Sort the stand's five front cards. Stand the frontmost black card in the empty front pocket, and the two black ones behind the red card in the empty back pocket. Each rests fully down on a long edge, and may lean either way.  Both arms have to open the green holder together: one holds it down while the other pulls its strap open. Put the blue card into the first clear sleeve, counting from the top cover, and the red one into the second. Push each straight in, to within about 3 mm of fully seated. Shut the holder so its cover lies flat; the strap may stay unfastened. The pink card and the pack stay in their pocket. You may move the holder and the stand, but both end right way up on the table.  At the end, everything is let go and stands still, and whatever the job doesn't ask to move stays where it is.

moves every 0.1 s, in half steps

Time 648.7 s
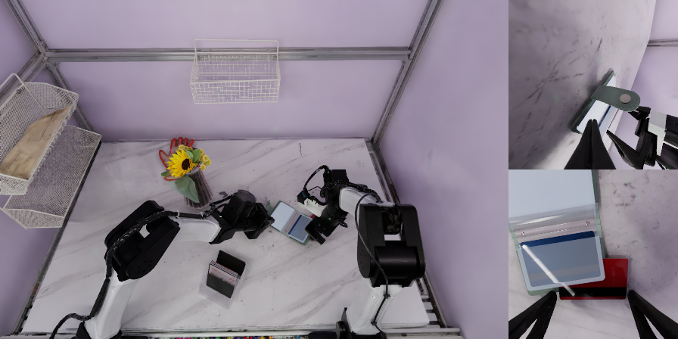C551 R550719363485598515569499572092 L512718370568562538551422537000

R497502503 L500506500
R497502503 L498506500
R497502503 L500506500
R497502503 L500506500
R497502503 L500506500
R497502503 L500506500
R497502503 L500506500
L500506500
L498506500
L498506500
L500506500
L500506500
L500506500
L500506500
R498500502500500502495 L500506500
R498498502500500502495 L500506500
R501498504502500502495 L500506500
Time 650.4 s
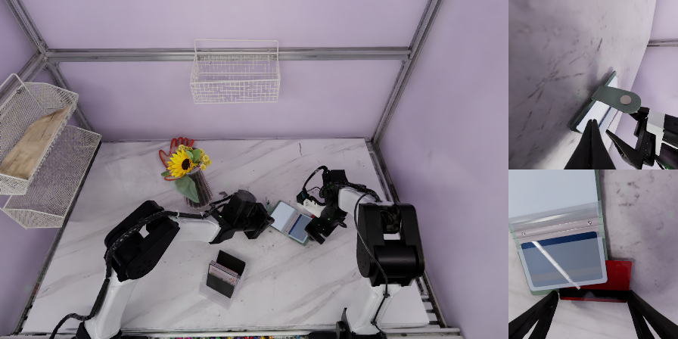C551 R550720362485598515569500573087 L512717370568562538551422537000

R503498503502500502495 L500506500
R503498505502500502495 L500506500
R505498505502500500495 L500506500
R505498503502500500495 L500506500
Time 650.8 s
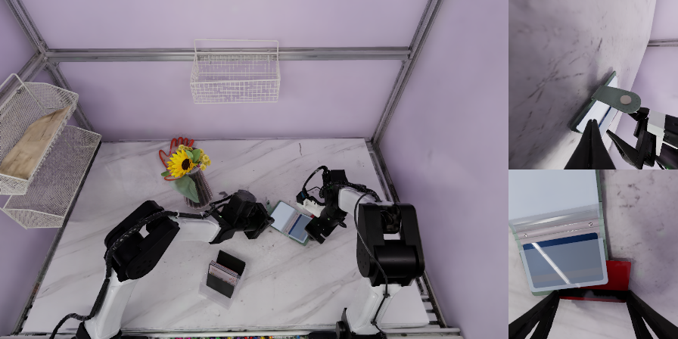C551 R549720362484598515569500573085 L512717370568562538551422537000

R505498503 L500506500
R505498503502500500507 L500506500
R503498503 L500506500
R501498504 L500506500
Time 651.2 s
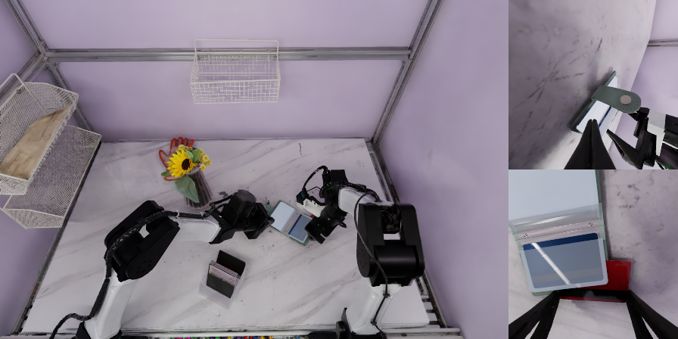C551 R549720363484598515569500573085 L512717370568562538551422537000

L500506500
L500506500
L500506500
L500506500
L500506500
L500506500
L500506500
L500506500
L500506500
L500506500
R502496502 L500506500
R502494502 L500506500
R502494500500498498500 L500506500
R503496497497496497500 L500506500
R507496492495494495500 L502506500
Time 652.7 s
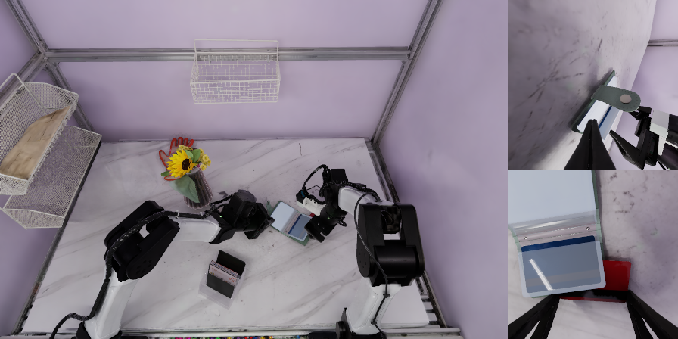C551 R549719364484597517568498573085 L512718370568562538551422537000

R507500486491494496500 L502506500
R509504476487492495500 L500506500
R509508465482492494500 L500506502
R510508459480492494500 L500506502
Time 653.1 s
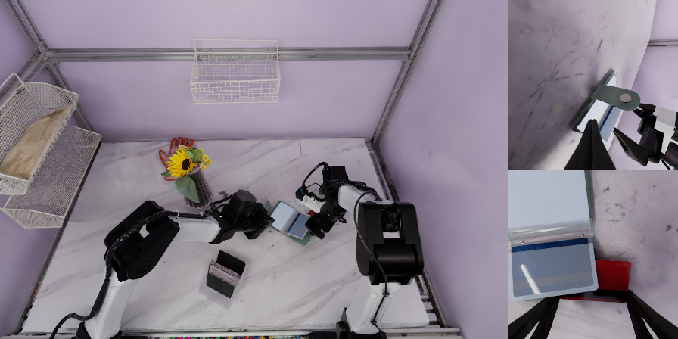C551 R550718367485597519566496575085 L512718370568562538551422537000

R511508455478492493500 L500506500
R510508453478494494500 L502504500
R510508453478496494500 L502506500
R508508453478496494500 L500504500
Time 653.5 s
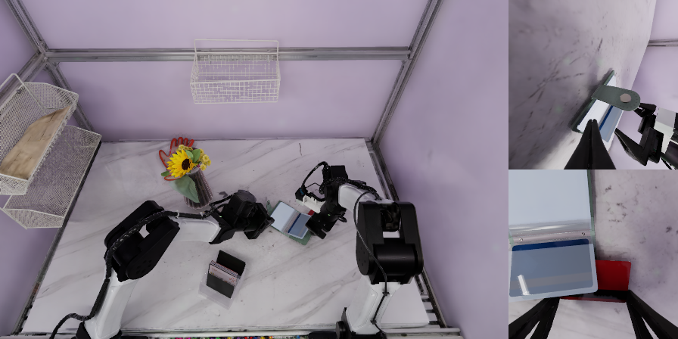C551 R550718367485597518564495577085 L512718370568562538551422537000

R508508453479498496500 L500504502
R507508456479498496500 L500504502
R507508456479500496500 L500504500
R508508459481500496500 L502504500
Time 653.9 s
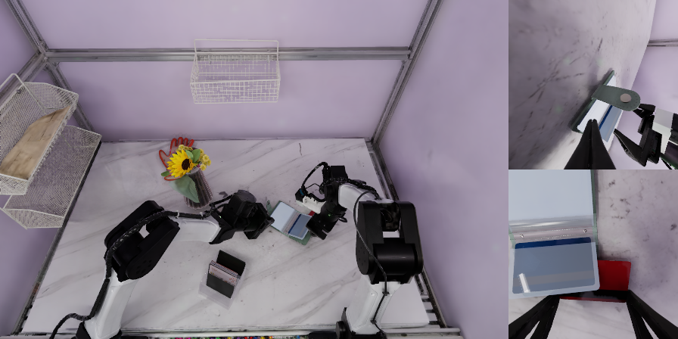C551 R550718365486598516563496578085 L512718370568562538551422537000

R505506464483500498500 L502504500
R504504472487500499500 L502504500
R502502483492500500500 L500504502
R502502491 L500504502
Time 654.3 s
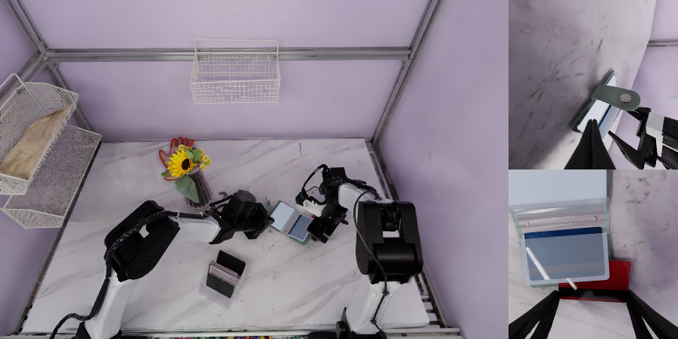C551 R551719361487599510563501578085 L512718370568562538551422537000

L500504502
L502504500
L502504500
L502504500
R497500503 L500504500
R495500505 L500504502
R493500506 L500504502
R491500508 L502504500
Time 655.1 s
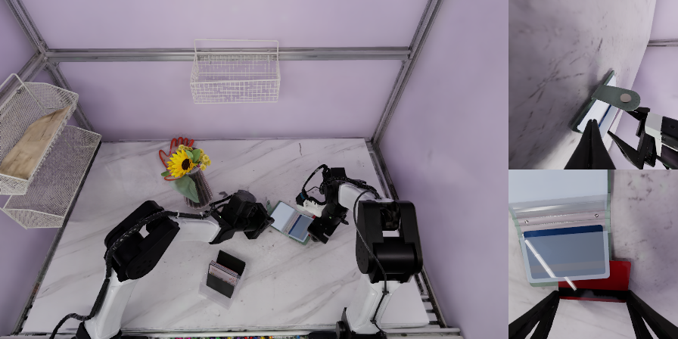C551 R551719361487599509563501578085 L512718370568562538551422537000

R493500506 L502504500
R493500506 L502504500
R495500503 L500504502
R495500503 L500504502
R495500503 L500504500
R495500503 L502504500
R495500503 L502504500
R497500503 L500504500
R497500503 L500504502
R497500503 L500504500
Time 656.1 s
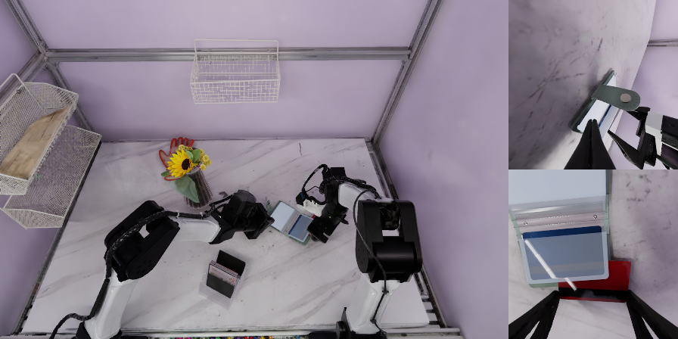C551 R551719362487599509563501577085 L512718370568562538551422537000

L502504500
L502504500
L500504500
R500500500500500500514 L500504500
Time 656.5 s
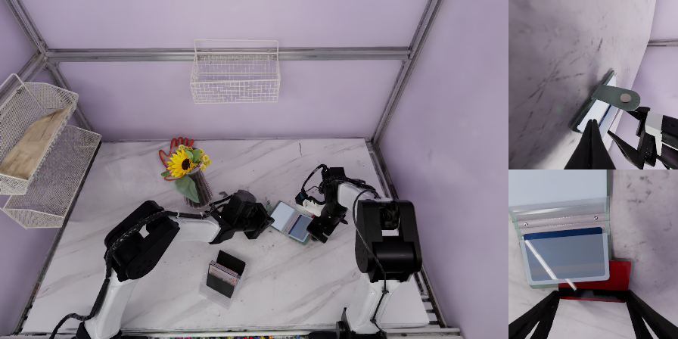C551 R551719362487599509563501577086 L512718370568562538551422537000

R500500500500500500511 L500504500
R500498500500500500507 L500504500
L500504500
L502504500
L502504500
L500504500
L500504502
L500504500
L502504500
L502504500
L502504500
L500504502
L500504502
L500504500
L502504500
L502504500
L502504500
L500504500
R498500500 L500504502
R498500500502502500500 L500504502
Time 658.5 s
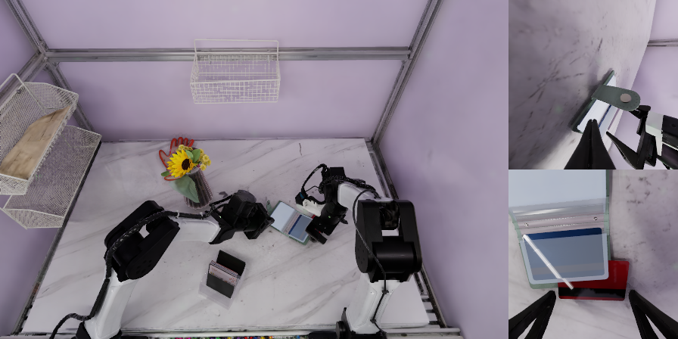C551 R551719362487599509563501577095 L512718370568562538551422537000

R498502498502504500500 L500504500
R498502498 L502504500
R497502495502506498500 L502504500
R496502493502506498500 L500504500
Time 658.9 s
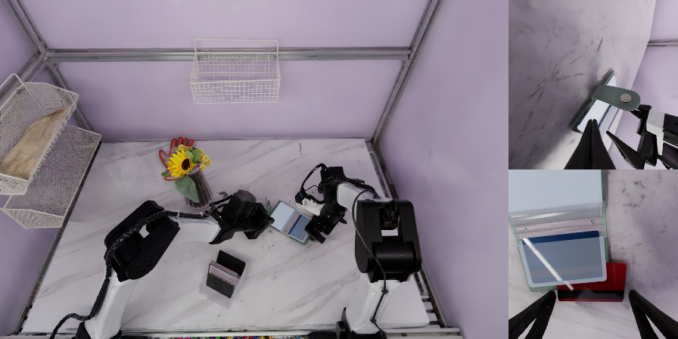C551 R550719363488599510565500576095 L512718370568562538551422537000

R498502490 L500504500
R499504488 L500504500
R501502487 L502504500
R501502487 L502504500
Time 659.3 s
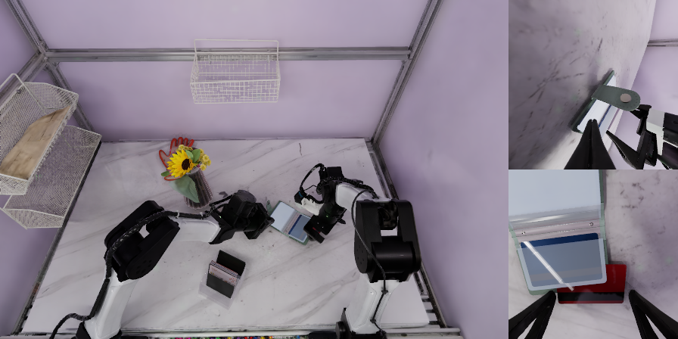C551 R550719363488599511566499575095 L512718370568562538551422537000

R501502487 L500504500
R501502487 L500504502
R502502491 L500504502
R500502492 L502504500
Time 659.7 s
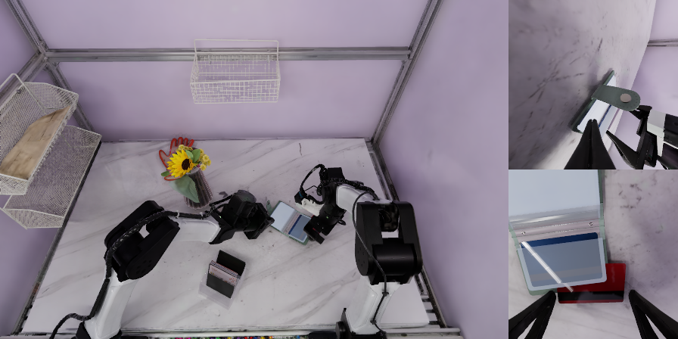C551 R550719363489599513566498575095 L512718370568562538551422537000

R501502494 L502504500
R501502494 L500504500
R501502494 L500504502
R501502494 L500504500
R501502494 L502504500
R501502494 L502504500
R501502494 L500504500
R501502494 L500504502
R501502494 L500504500
R501502496 L502504500
L502504500
L502504500
R500500500500500500495 L500504500
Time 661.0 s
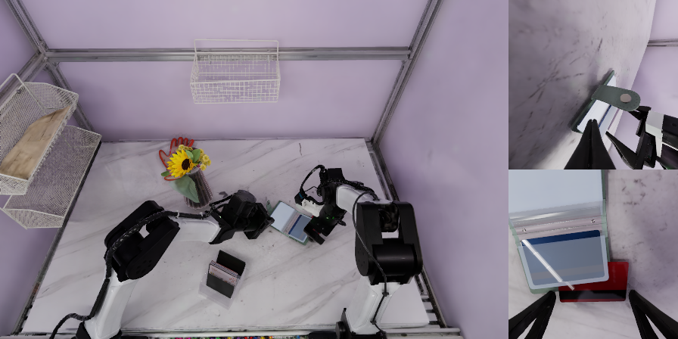C551 R550719362489599512566499575094 L512718370568562538551422537000

R500500500500500500495 L500504502
R500500502500500500495 L500504500
R501498504502500502495 L502504500
R499498506502500502495 L502504500
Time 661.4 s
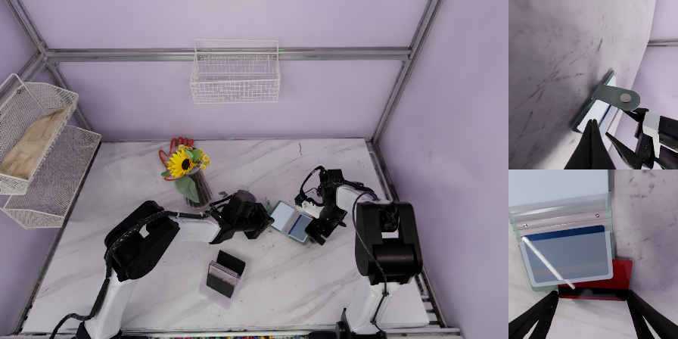C551 R550720360489599510566500575087 L512718370568562538551422537000

R498498511504500501495 L500504500
R499496513504500501495 L500504500
R499496513504500501495 L500504500
R499496513504500501495 L500504500
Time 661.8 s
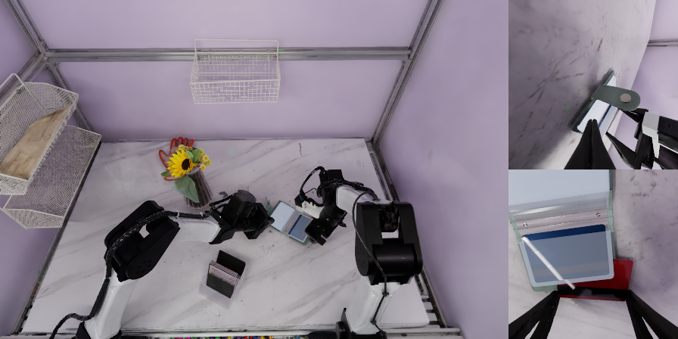C551 R550720360489599509566500575085 L512718370568562538551422537000

R499496513504500501507 L500504500
R498496511 L502504500
R500496508 L502504500
R500496508 L500504500
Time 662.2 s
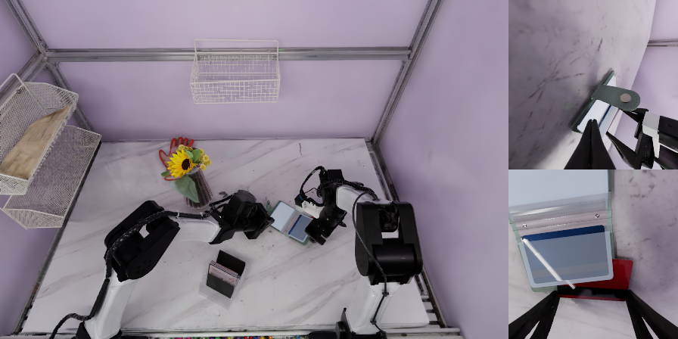C551 R550720361489599510566500575085 L512718370568562538551422537000

R499496506 L500504500
R497496507 L500504500
R497498505 L502504500
L500504500
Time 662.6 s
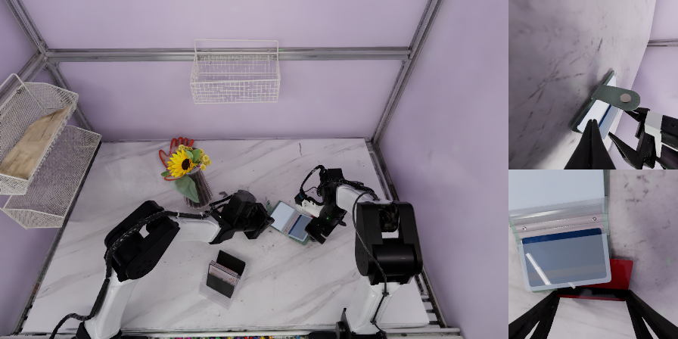C551 R550719362489599511566499575085 L512718370568562538551422537000

L500504500
L500504500
L502504500
L502504500
L500504500
R503500497 L500504502
R509500494 L500504500
R512500491 L502504500
R512500489 L502504500
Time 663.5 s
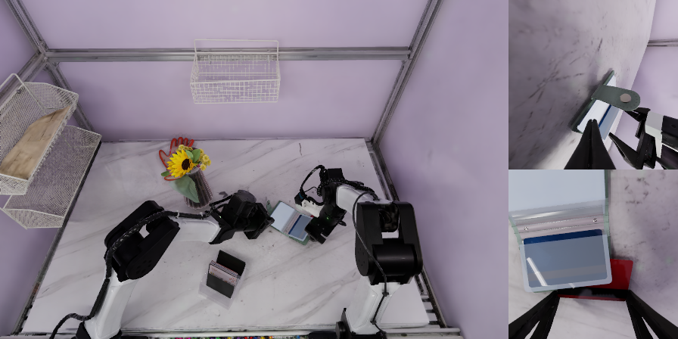C551 R550719362488599511566499575085 L512718370568562538551422537000

R515500486 L500504500
R517498482 L500504500
R513498483 L500504500
R510498481 L502504500
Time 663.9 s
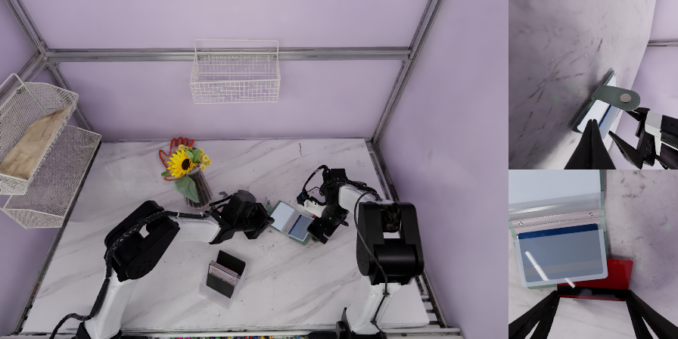C551 R552719361488599511566499575085 L512718370568562538551422537000

R507500484 L500504500
R505500485 L500504500
R505500485 L500504500
R505500485 L502504500
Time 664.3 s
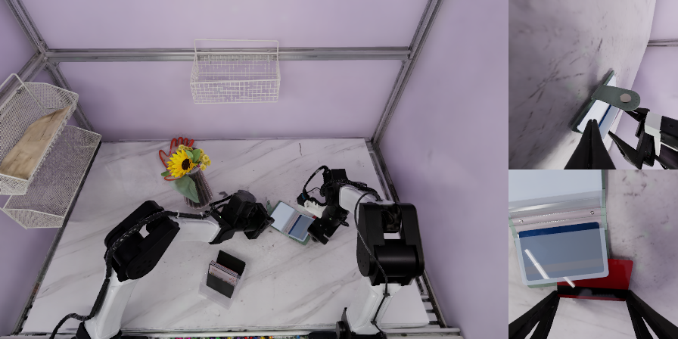C551 R552719361488599511566499575085 L512718370568562538551422537000

R505498487 L502504500
R503498493 L502504500
R501500496 L500504502
L500504502
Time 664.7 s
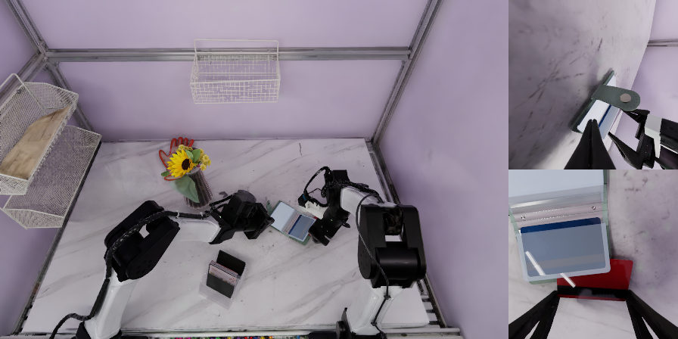C551 R552719360488599511566499575085 L512718370568562538551422537000

L500504500
L502504500
L502504500
L500504500
R507498496 L500504500
R512498491 L500504500
R518496488 L502504500
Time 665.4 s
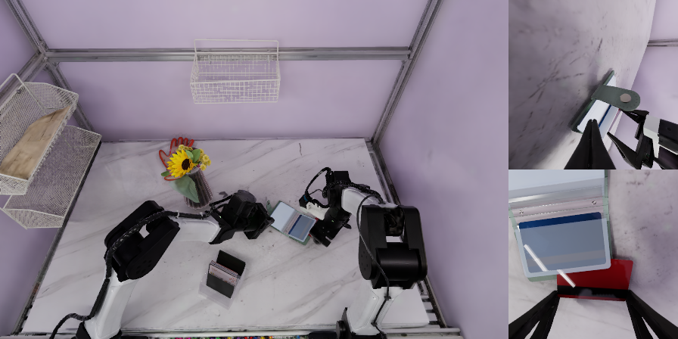C551 R553719359489599511566499575085 L512718370568562538551422537000

R520496488 L502504500
R513496493 L500504500
R510498492 L500504500
R510498490 L500504500
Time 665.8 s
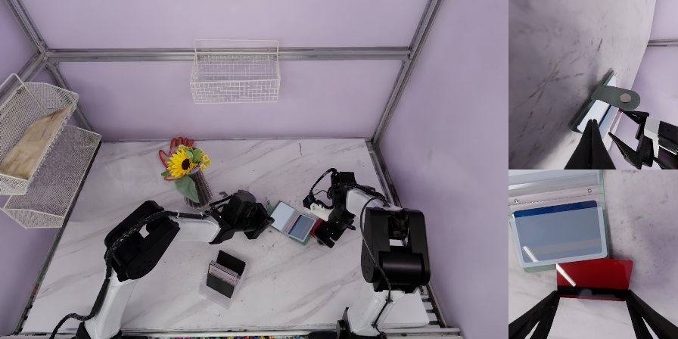C551 R556718358489599512566498575085 L512718370568562538551422537000

R510498490 L502504500
R512498489 L502504500
R512498487 L500504500
R511498485 L500504502
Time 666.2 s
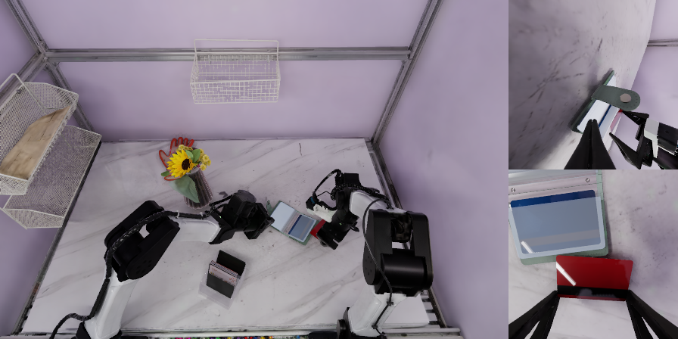C551 R558718357489599512566498575085 L512718370568562538551422537000

R506500490 L500504500
R501500494 L502504500
R499502494 L502504500
R499502494 L500504500
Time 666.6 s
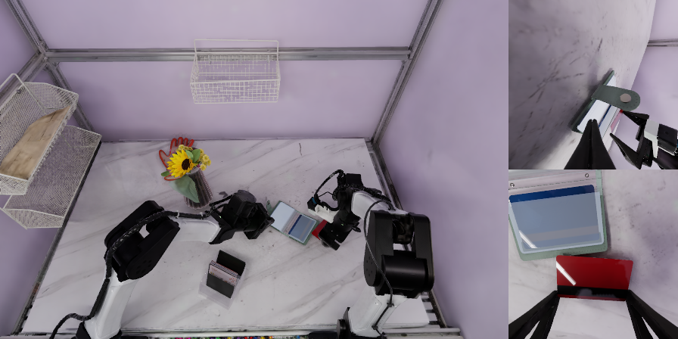C551 R559718356489599513566498575085 L512718370568562538551422537000

R499502494 L500504500
R499502494 L500504500
R499502496 L502504500
L502504500
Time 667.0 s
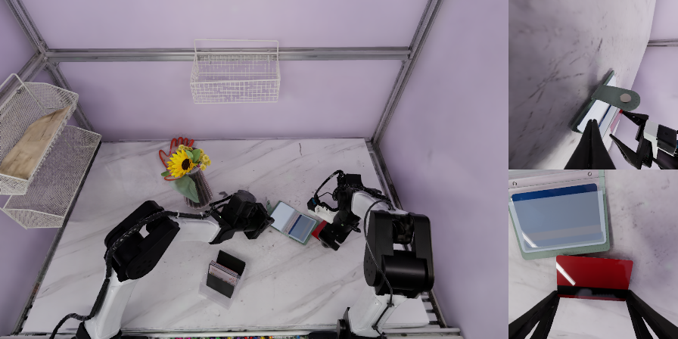C551 R559718356488599512566499575085 L512718370568562538551422537000

L500504500
L500504502
L500504500
L502504500
L502504500
R491496498498498500500 L500504500
R485492495498496500500 L500504500
R471490500498494500500 L500504500
R462488506498494498500 L502504500
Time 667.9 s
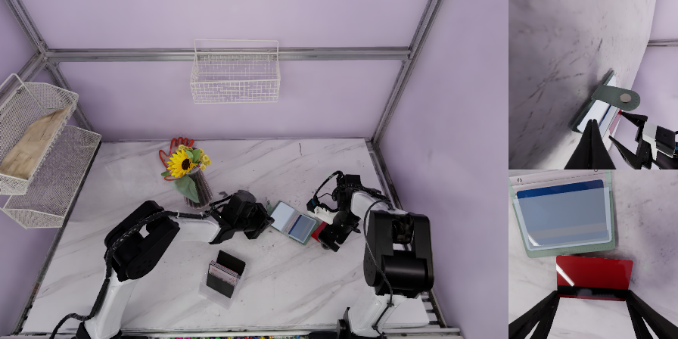C551 R557718354488599509565501576085 L512718370568562538551422537000

R450488515500492498500 L502504500
R450488523500494498500 L500504500
R451490529 L500504502
R453496529500500498500 L500504500
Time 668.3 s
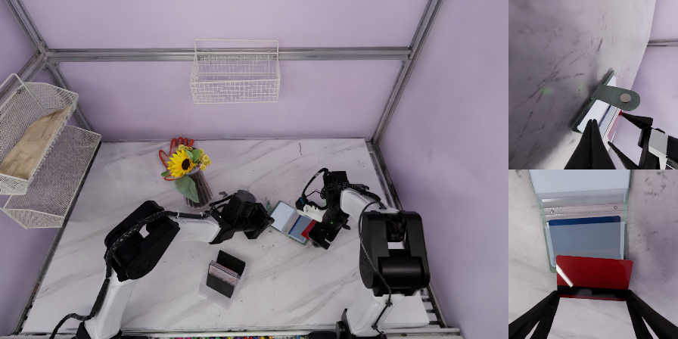C551 R549716356487599509561501580085 L512718370568562538551422537000

R456504526496500499500 L502504500
R462506523 L502504500
R474504520 L500504500
R478504519 L500504500
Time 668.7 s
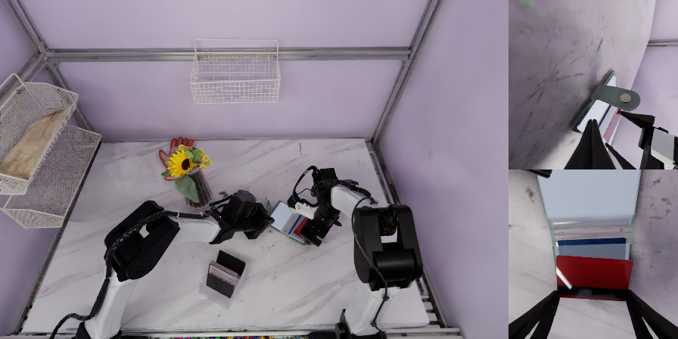C551 R544716358486599507560502580085 L512718370568562538551422537000

R480504521 L500504500
R482506520 L502504500
R480506521 L502504500
R480506521 L502504500
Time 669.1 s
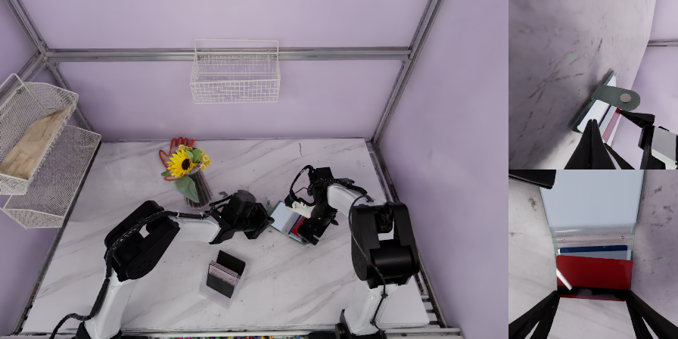C551 R542717359486599507560503580085 L512718370568562538551422537000

R480504523 L500504502
R482504522 L500504502
R486504521 L500504500
R490504519 L502504500
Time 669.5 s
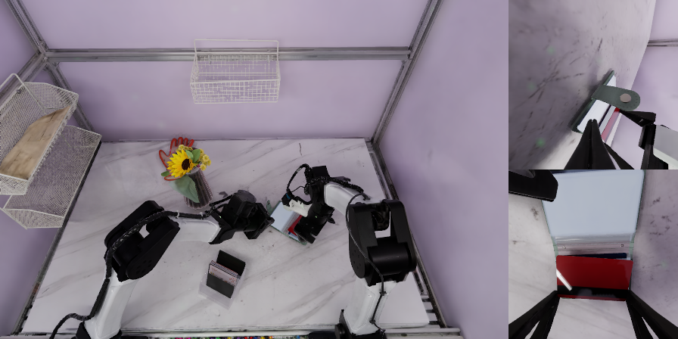C551 R540717360486599507560503580085 L512718370568562538551422537000

R491504516 L502504500
R493504514 L500504500
R493504514 L500504500
R493504514 L500504500
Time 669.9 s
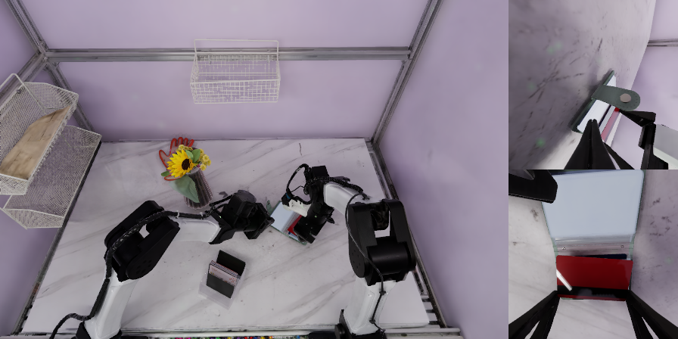C551 R540717360486599506560503580085 L512718370568562538551422537000

R493504516 L502504500
R497504513 L502504500
R500502508 L502504500
R501500504 L500504502
